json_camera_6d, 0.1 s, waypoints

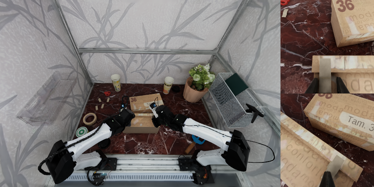R 94 169 807, -40 6 91, 81 -44 39, 0. L -110 177 821, 0 -3 100, 100 1 0, 28. Camera 879, 1 -65 -76
{"right": {"position": [0.094, 0.169, 0.807], "rotation": [-0.423, -0.897, -0.130, 0.812, -0.439, 0.386], "gripper": 0.000}, "left": {"position": [-0.110, 0.177, 0.821], "rotation": [0.010, -0.999, -0.034, 1.000, 0.010, -0.003], "gripper": 0.028}}

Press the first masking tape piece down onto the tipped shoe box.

{"right": {"position": [0.095, 0.180, 0.821], "rotation": [-0.420, -0.899, -0.127, 0.815, -0.435, 0.383], "gripper": 0.000}, "left": {"position": [-0.112, 0.179, 0.821], "rotation": [0.018, -1.000, -0.023, 1.000, 0.018, 0.009], "gripper": 0.029}}
